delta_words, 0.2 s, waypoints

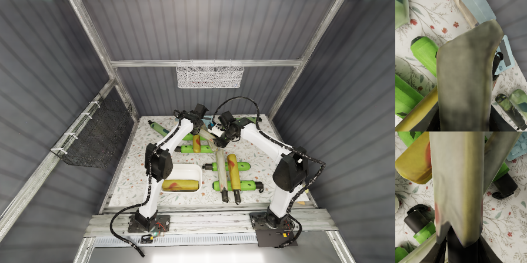R 120 648 440, -30 93 23, 63 0 78, 34. L -27 638 551, -4 84 54, 58 -42 70, 42. Camera 795, -1 77 63, 100 1 0

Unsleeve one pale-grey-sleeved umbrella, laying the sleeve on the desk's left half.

R right 5 up 1 near 3 tipaway 0 close 34 L right 0 close 42
